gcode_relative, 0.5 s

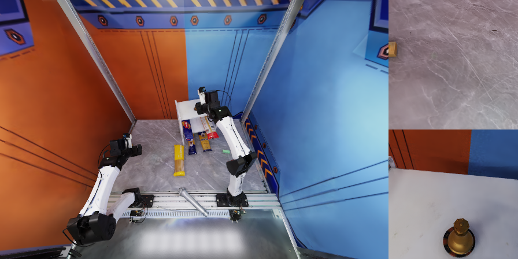R 477 -102 421, 83 35 -44, 38 -92 0, 42. L 284 345 211, 72 10 -69, 14 -99 0, 87. Camera -127 -67 890, 65 0 -76, -1 -100 -1

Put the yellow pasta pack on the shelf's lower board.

T1 G91 G1 X-93.5 Y30.0 Z-64.1 A-0.9 B1.8 C-4.1 S42.5
